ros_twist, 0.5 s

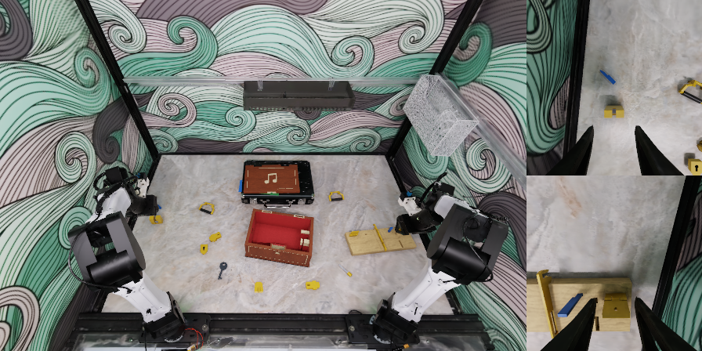R 316 -475 41, 24 4 -97, 11 -99 -1, 53. L 362 462 103, 42 4 -91, 9 -100 0, 54. Camera -139 40 871, 65 1 -76, 0 -100 0

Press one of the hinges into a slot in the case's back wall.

right_twist: {linear: {x: 0.001, y: -0.001, z: -0.001}, angular: {x: 0.00, y: 0.00, z: 0.01}}
right_gripper: {position: 0.000}
left_twist: {linear: {x: 0.000, y: 0.000, z: 0.000}, angular: {x: 0.00, y: 0.00, z: 0.00}}
left_gripper: {position: 0.052}
